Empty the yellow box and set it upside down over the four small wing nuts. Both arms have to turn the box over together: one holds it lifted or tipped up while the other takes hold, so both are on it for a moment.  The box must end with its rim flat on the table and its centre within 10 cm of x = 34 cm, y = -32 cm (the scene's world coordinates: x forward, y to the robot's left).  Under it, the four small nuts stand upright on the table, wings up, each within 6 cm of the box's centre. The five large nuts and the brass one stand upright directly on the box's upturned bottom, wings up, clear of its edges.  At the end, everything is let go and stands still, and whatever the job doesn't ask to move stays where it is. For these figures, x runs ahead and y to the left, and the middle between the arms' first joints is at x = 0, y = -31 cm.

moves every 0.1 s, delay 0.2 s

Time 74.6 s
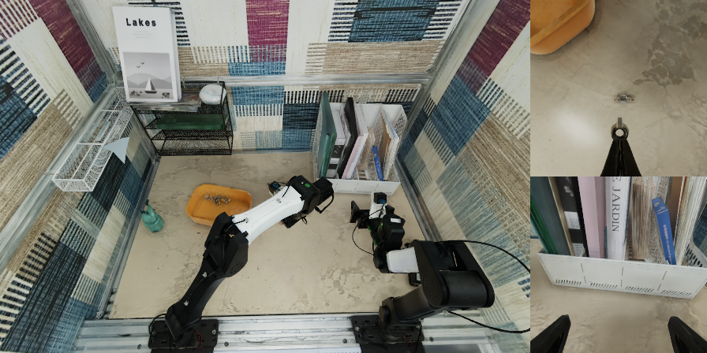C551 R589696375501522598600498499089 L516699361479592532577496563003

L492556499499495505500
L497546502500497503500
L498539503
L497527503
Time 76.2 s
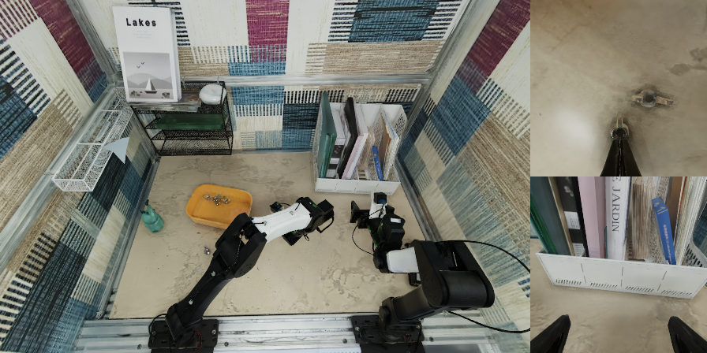C551 R589696375501522598600498499089 L515721357471592528572501570004

hold
hold
hold
hold
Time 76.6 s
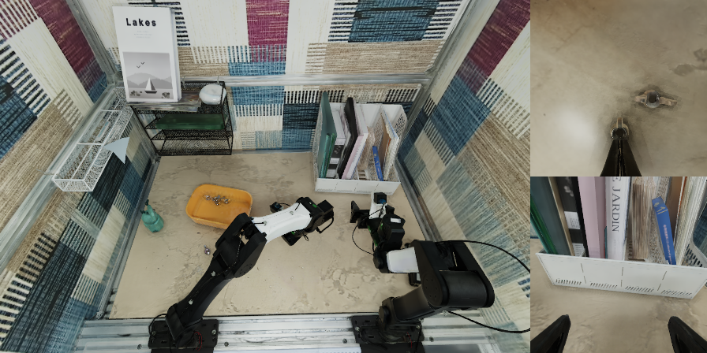C551 R589696375501522598600498499089 L515721357470592527572502570004

hold
L501499501500500500515
L501499501500500500515
L501489501500500500510
L502480501
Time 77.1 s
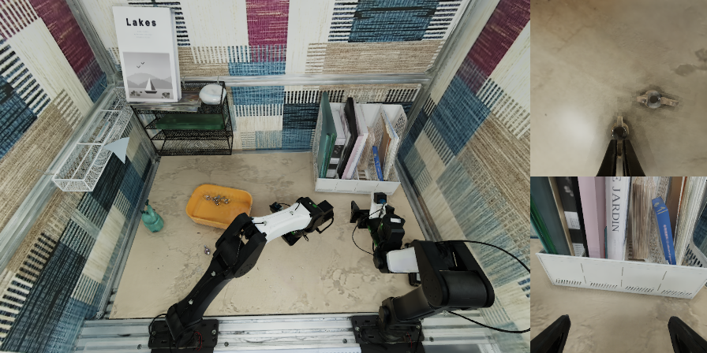C551 R589696375501522598600498499089 L514721357470592527572503570012

L501460501502497498500
L499445499502493497500
L483443505503488496500
L467445510503485495500
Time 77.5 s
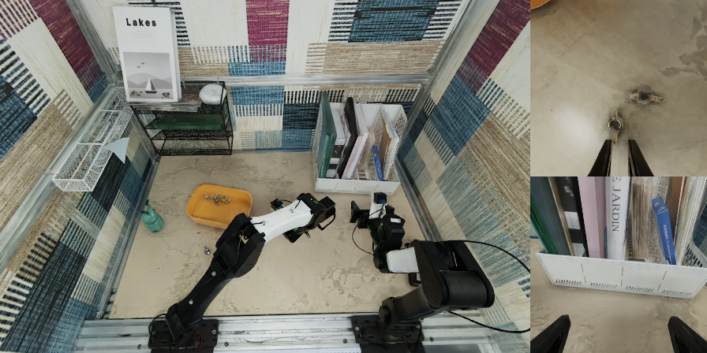C551 R589696375501522598600498499089 L516715358471592528571502570017

L447463517503484495500
L438472523504484494500
L438481526505485492500
L447486530507487490500
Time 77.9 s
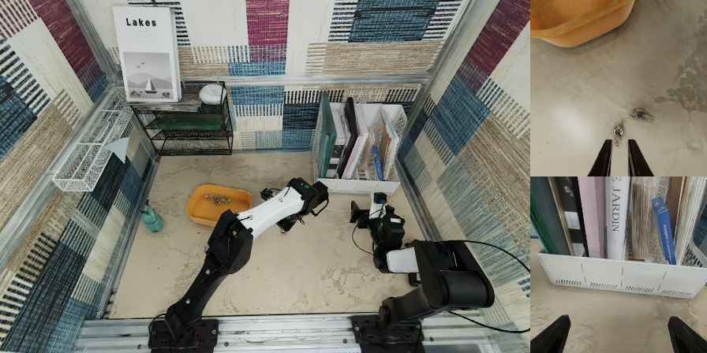C551 R589696375501522598600498499089 L505704362469592525561499579017

L452489532508489489500
L454489533508491489500
L454488534508491489500
L454487534509491489500
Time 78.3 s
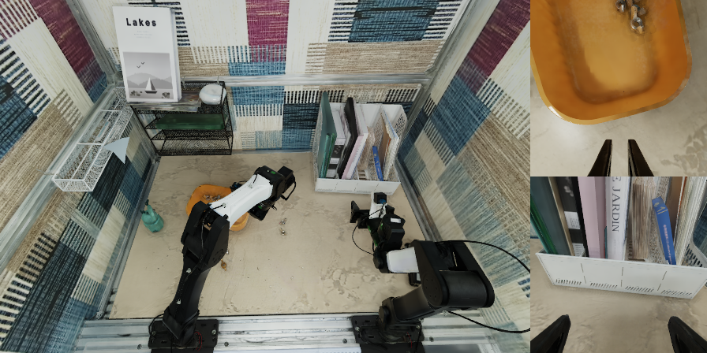C551 R589696375501522598600498499089 L482702371467592521546496589017

L454488533509492489500
L454488532508492489500
L454487534509492489500
L454487535509492489500
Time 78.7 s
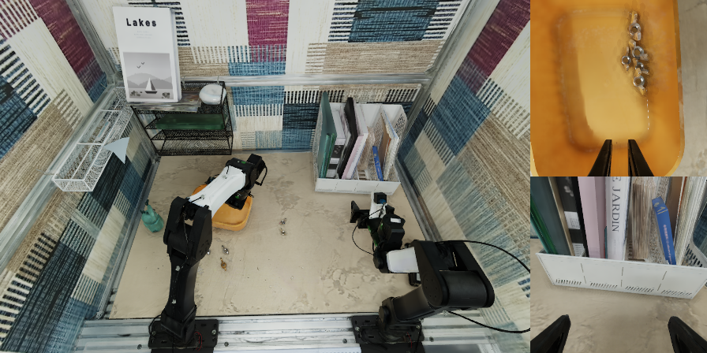C551 R589696375501522598600498499089 L463703381468593520532490594017

L454486537510492490500
L455486539510492490500
L462498537509494491500
L468512532507495492500
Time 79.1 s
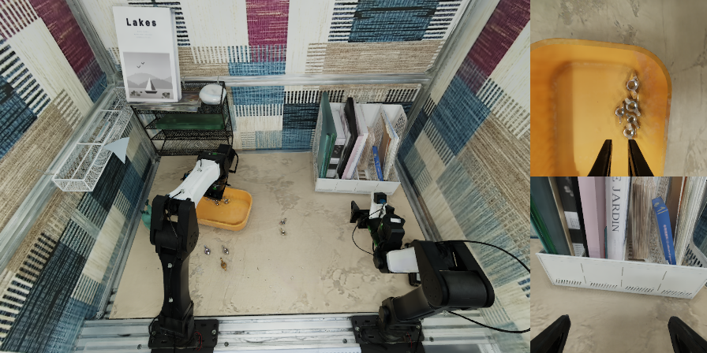C551 R589696375501522598600498499089 L443701390471594520517485597017

L486514521504499494500
L500506516505502495500
L509497514506503496500
L511492513507503496500
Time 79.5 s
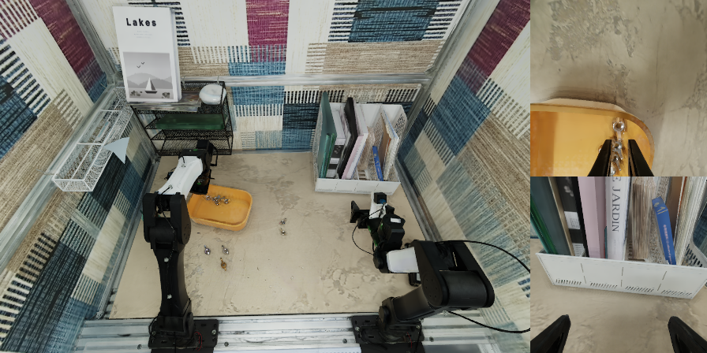C551 R589696375501522598600498499089 L429704396473594519508482598017

L510492512506503496500
L510492511506503497500
L509492509505502497500
L507493507504502498500
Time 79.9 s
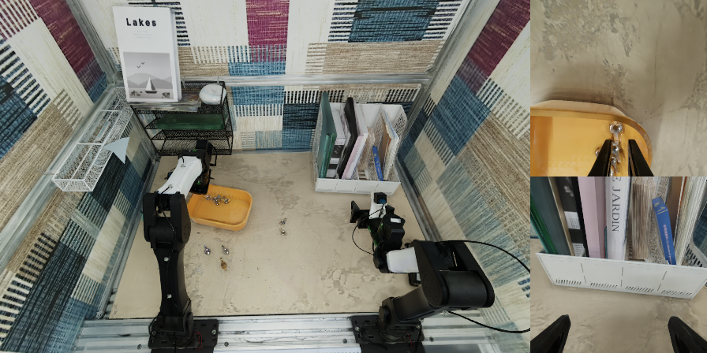C551 R589696375501522598600498499089 L430705397475595521508480598017

L504493504503501499500
L501494502
L500494501
L499495500
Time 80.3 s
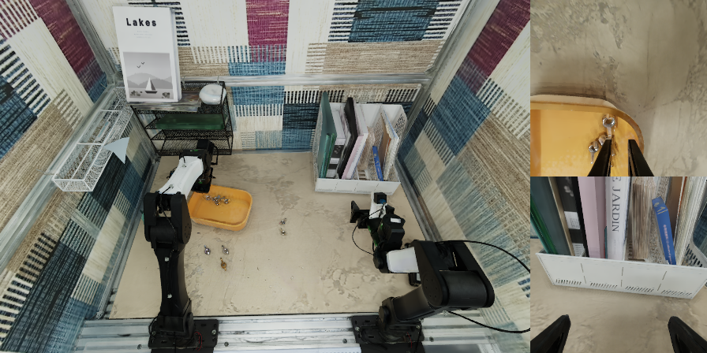C551 R589696375501522598600498499089 L432705399477594524510478597017

L499495500
L499495500
L499495499
L499496500
L500497499
hold
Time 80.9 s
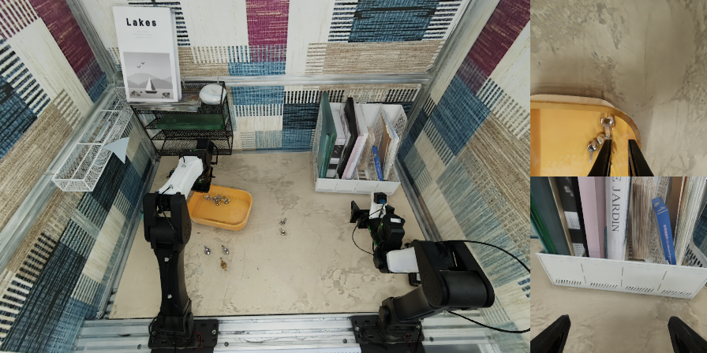C551 R589696375501522598600498499089 L432704399477594525510477597017

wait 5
L499501499
L499501499
L499509498499501500500
L499516498499502500500
L499524498
L499529498
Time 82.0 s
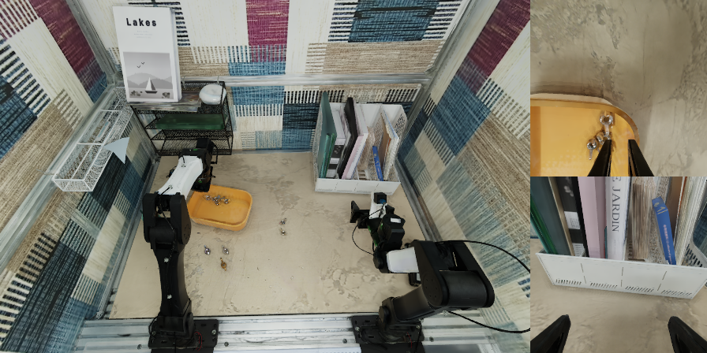C551 R589696375501522598600498499089 L432704399477594525510477597017

L499527501
L499526503
L499524503
L499524502
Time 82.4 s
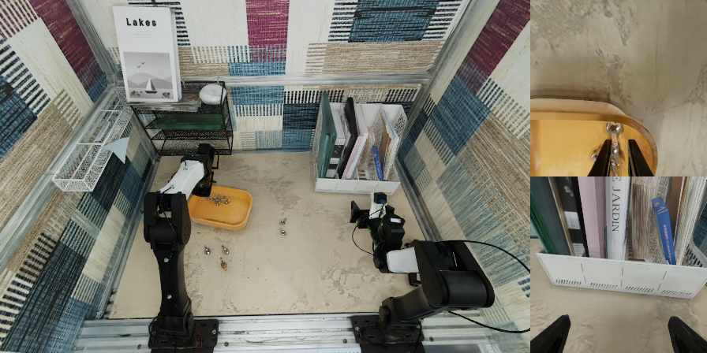C551 R589696375501522598600498499089 L432710398477594524511478597017

L499524501
L499524500
L499525499
L499528498
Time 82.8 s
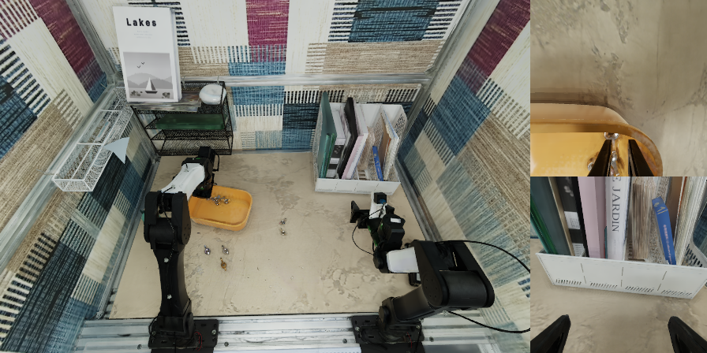C551 R589696375501522598600498499089 L432712399477594526511475596017

L499525498
L499523498
L499522497497501500500
L499522496497501500500
